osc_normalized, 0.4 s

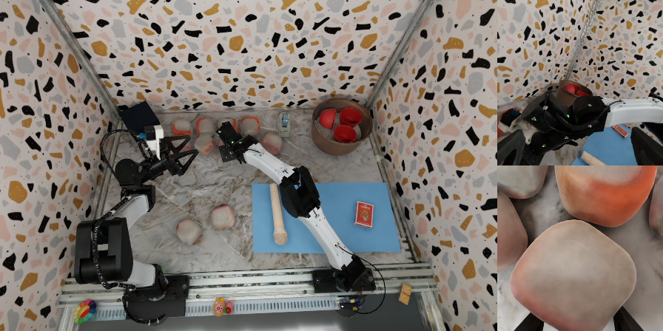R 511 59 28, 51 16 -85, 30 -95 0, 60. L 367 174 295, 47 -87 15, -83 -37 42, 93. Camera -89 21 978, 49 -3 -87, -4 -100 1

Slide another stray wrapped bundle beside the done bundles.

[0.000, 0.005, 0.003, 0.000, -0.002, -0.003, -0.28, -0.016, -0.002, 0.030, -0.037, -0.030, -0.030, -1.00]
